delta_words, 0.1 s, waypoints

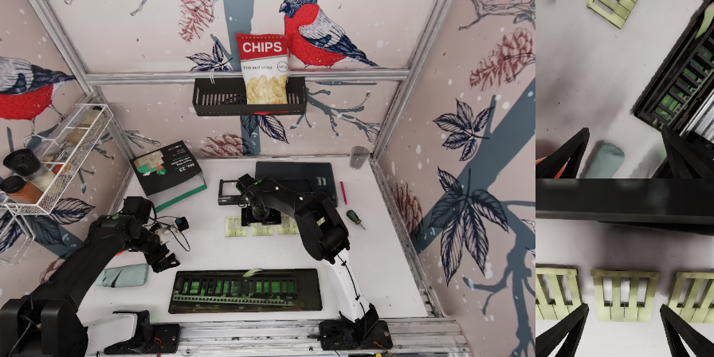R -25 845 497, 0 99 12, 100 -1 5, 89. L -310 765 347, 28 95 17, 56 -2 -83, 89. Camera 874, 0 76 65, 100 0 0

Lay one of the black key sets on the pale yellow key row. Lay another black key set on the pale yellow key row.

R right 10 up 50 near 20 tipaway 2 ccw 8 tipleft 2 open 1 L right 15 down 5 near 10 tipaway 1 cw 3 tipright 1 open 1
